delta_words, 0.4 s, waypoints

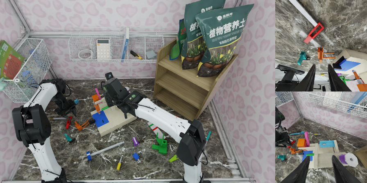R -130 611 499, -37 59 72, 89 1 45, 56. L -385 787 469, 18 97 -15, 68 -1 73, 29. Camera 879, -1 77 64, 100 1 0

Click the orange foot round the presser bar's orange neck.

R tipaway 0 L right 8 down 21 near 4 cw 1 tipright 1 close 1
